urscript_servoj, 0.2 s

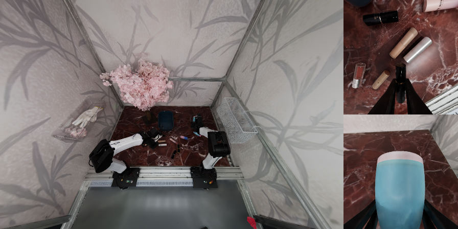R joints 4 97 48 4 13 8, 427 -314 72, 70 -18 -69, -19 -98 7, 73. L joints -44 85 51 -42 -1 -2, 210 101 64, 19 -15 -97, -67 -74 -1, 19. Camera -131 -36 899, 64 -2 -77, -1 -100 2
servoj([0.0752, 1.6911, 0.8339, 0.0758, 0.2280, 0.1312]) # right
rq_move(54) # right
servoj([-0.7746, 1.4860, 0.8922, -0.7307, -0.0212, -0.0410]) # left
rq_move(203) # left

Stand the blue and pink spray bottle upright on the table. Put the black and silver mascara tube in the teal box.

servoj([0.0950, 1.7021, 0.9460, -0.0765, 0.2844, -0.0186]) # right
rq_move(117) # right
servoj([-0.7605, 1.5389, 1.0216, -0.7917, -0.0557, -0.1054]) # left
rq_move(239) # left
